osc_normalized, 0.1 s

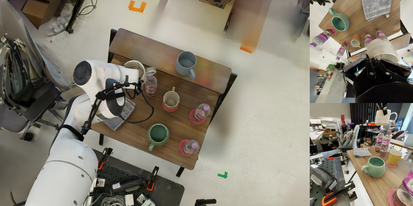R 660 93 340, 38 -28 -88, 52 85 -5, 9. Camera 391 -90 1264, 22 10 -97, 40 -91 0

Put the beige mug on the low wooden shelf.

[0.072, -0.021, -0.004, 0.000, 0.000, 0.000, 0.99]
